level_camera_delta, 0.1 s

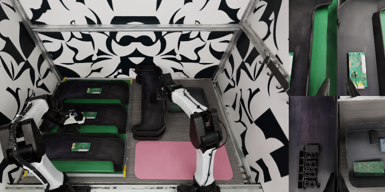R 123 786 608, -3 84 55, 100 4 -1, 4. L -346 800 388, 55 83 -7, 0 -9 -100, 24. Camera 911, 1 79 61, 100 -1 0

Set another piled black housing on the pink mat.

R513488487499484502496 L523494498491489494499
